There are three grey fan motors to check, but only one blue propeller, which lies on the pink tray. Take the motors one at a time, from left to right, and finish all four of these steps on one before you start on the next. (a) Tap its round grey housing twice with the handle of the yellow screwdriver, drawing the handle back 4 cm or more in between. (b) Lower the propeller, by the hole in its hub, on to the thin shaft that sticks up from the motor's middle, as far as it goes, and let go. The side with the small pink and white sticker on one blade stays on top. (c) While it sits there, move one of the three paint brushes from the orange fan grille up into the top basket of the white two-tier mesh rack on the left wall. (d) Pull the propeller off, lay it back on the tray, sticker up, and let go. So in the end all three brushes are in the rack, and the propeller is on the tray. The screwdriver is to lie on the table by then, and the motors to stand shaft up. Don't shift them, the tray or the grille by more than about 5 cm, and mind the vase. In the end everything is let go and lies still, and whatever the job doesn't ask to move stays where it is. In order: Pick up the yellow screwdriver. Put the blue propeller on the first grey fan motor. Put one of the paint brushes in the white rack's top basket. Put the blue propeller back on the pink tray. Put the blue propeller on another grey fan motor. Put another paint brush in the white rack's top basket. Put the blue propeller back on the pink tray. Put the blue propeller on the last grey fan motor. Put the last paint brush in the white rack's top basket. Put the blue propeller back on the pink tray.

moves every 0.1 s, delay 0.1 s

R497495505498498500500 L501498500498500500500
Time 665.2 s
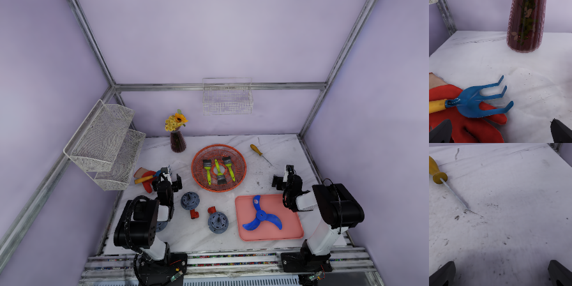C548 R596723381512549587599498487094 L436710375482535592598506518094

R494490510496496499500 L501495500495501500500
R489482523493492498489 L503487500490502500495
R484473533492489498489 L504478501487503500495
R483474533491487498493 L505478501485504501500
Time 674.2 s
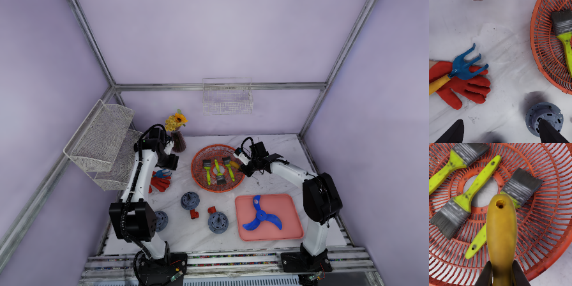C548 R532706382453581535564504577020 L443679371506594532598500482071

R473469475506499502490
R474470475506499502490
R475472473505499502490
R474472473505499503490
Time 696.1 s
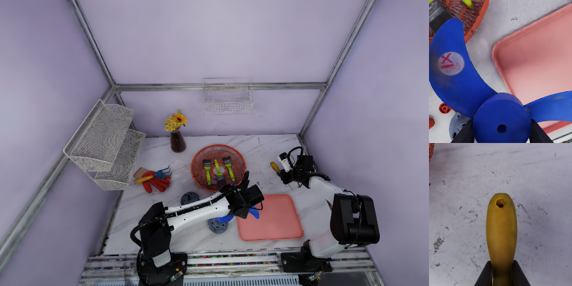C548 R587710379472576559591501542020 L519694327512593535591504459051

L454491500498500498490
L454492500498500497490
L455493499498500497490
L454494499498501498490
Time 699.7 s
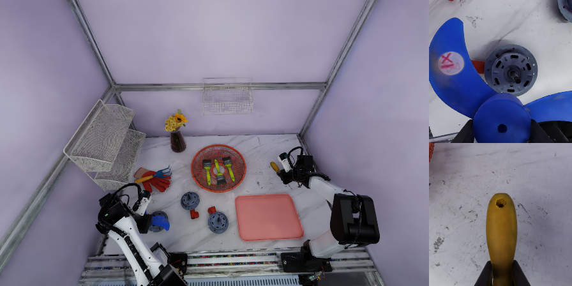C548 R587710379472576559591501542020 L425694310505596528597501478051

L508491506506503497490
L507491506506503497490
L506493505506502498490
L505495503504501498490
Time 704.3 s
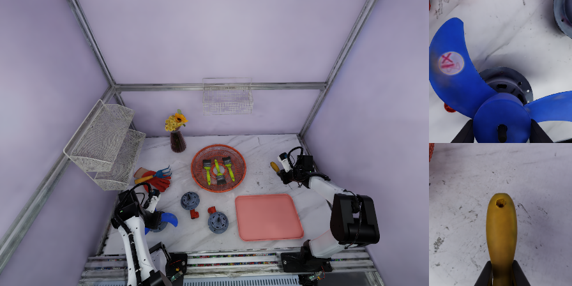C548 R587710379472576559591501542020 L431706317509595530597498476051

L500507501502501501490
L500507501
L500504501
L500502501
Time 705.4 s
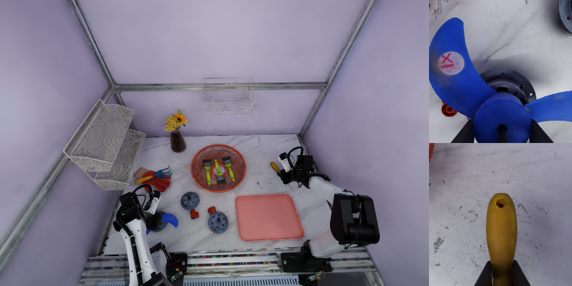C548 R587710379472576559591501542020 L431707318508594532597500476051

hold
L500500501501501500514
L500500500501501500512
L500500500501500500511
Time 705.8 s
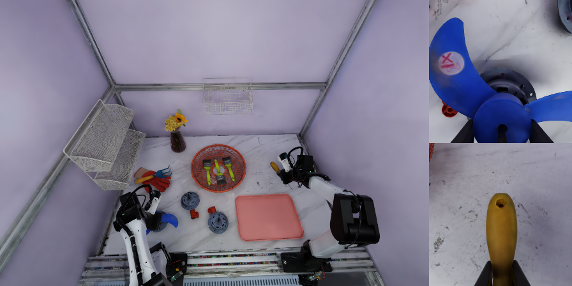C548 R587710379472576559591501542020 L431708318507594533597501475062

L501499499
L502499498
L502499498
L502493498
L502488498
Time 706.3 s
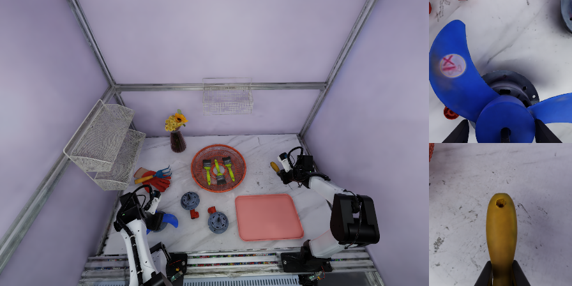C548 R587710379472576559591501542020 L431708318507594533597502474062

L502474499
L501461501
L509458507501499500500
L518464512501497499500
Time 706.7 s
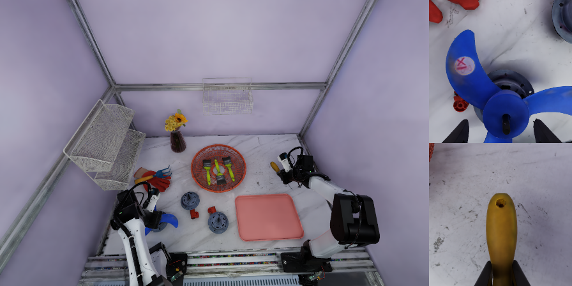C548 R587710379472576559591501542020 L430698320506593536597504475062

L528480517500495498500
L529491522500491498500
L527496527502487500500
L523496534505485501500
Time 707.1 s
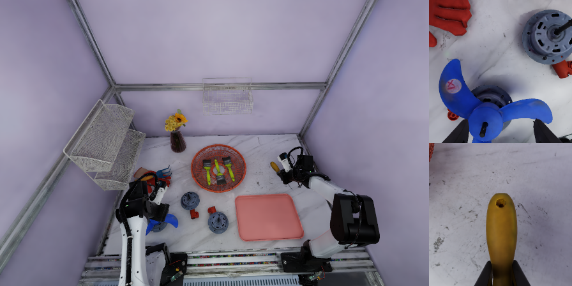C548 R587710379472576559591501542020 L442695325510593535596500471062

L522494538508483501496
L521493541509483501500
L522491543510483501500
L523489545511484501500
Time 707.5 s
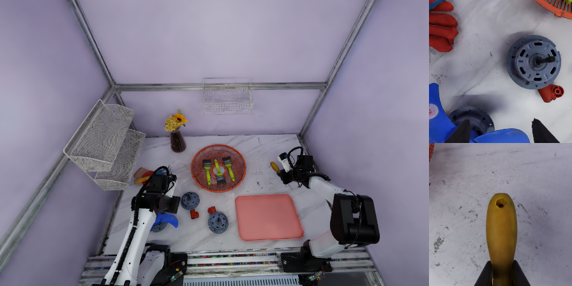C548 R587710379472576559591501542020 L451696333509593537597500477059

L524488547512484501500
L525487546514485501500
L526490546514486501495
L527493546513487500495
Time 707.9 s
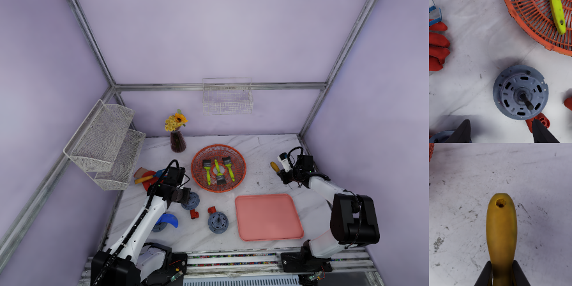C548 R587710379472576559591501542020 L461698344504591541599502486057

L527496546513487500500
L527497546514487499500
L528497545514488499500
L529497545514488499500
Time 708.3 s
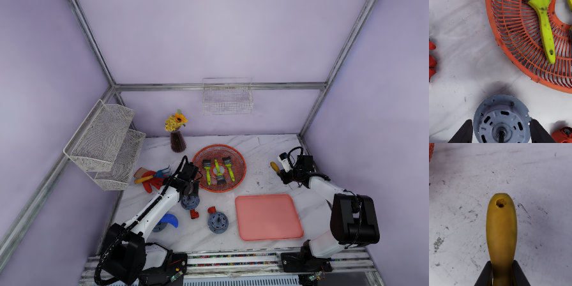C548 R587710379472576559591501542020 L470702355501589546600503493054

L530497546514489499500
L531498546514489499500
L530498544514489499495
L528498541514490499495
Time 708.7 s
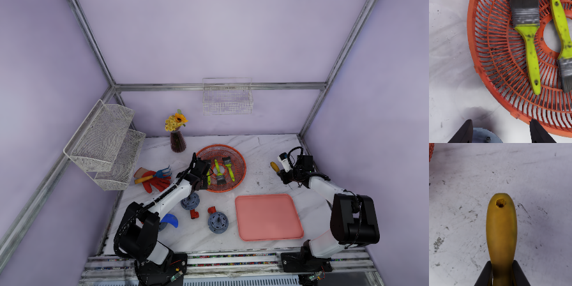C548 R587710379472576559591501542020 L479705364498586551600503498053

L521495533512491499500
L517494529511492499500
L515494526510493499500
L515495524509494500500
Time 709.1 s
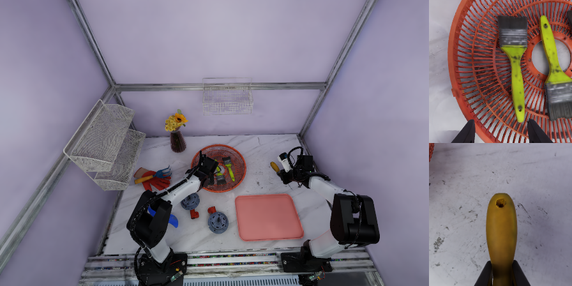C548 R587710379472576559591501542020 L486707373496583556600501504050

L513497521508494500500
L511496519508495501500
L508495516507495501500
L508495515507495501500
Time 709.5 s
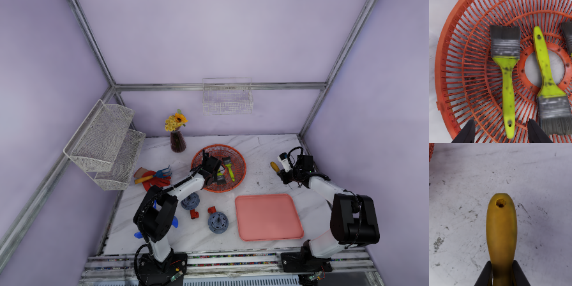C548 R587710379472576559591501542020 L488709377496581558600501506050

L508496514507495500500
L508497514507496501500
L508498514506496501500
L507496513506496501500
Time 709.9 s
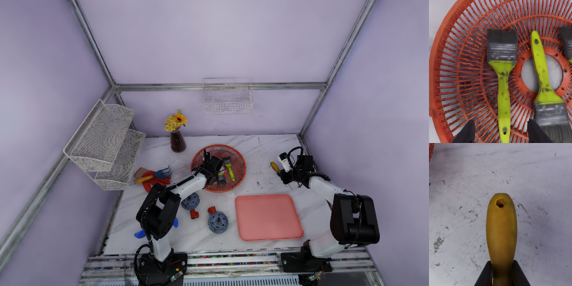C548 R587710379472576559591501542020 L490710378495581559600501507050

L505494511506496501500
L504493509506497501500
L503493508505497501500
L503493508505497501500
